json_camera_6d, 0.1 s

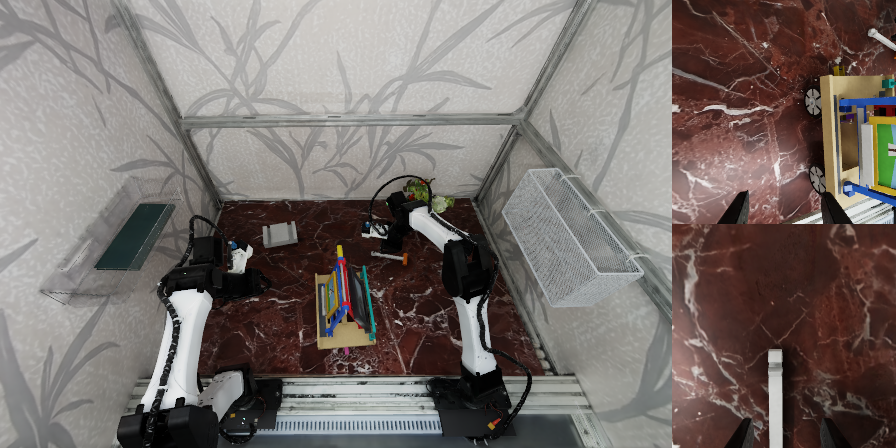R 175 85 1007, -27 52 81, 21 -79 58, 38. L -203 169 747, 43 23 87, 88 -30 -36, 41. Camera 888, -1 -64 -77
{"right": {"position": [0.175, 0.085, 1.007], "rotation": [-0.938, -0.328, -0.108, 0.209, -0.789, 0.577], "gripper": 0.038}, "left": {"position": [-0.203, 0.169, 0.747], "rotation": [-0.175, -0.927, 0.331, 0.884, -0.296, -0.361], "gripper": 0.041}}

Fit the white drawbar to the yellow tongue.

{"right": {"position": [0.177, 0.109, 1.030], "rotation": [-0.944, -0.323, -0.067, 0.218, -0.766, 0.605], "gripper": 0.039}, "left": {"position": [-0.203, 0.169, 0.747], "rotation": [-0.175, -0.927, 0.332, 0.885, -0.296, -0.360], "gripper": 0.042}}
